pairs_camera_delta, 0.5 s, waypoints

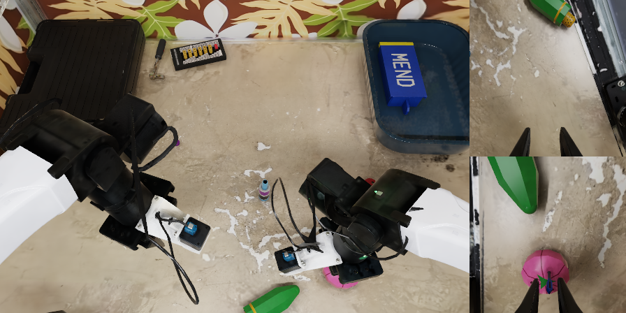R 175 181 616, -1 54 84, -21 -83 52, 19. L -111 118 558, 29 56 77, -44 80 -42, 30. Camera 703, -4 -47 -88

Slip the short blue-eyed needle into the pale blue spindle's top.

R: position x=+2 y=+0 z=+4 rotation rx=-0.6 ry=-0.1 rz=-0.4 grip=-19 | L: position x=+0 y=+1 z=+0 rotation rx=+0.3 ry=+0.2 rz=+0.1 grip=-1
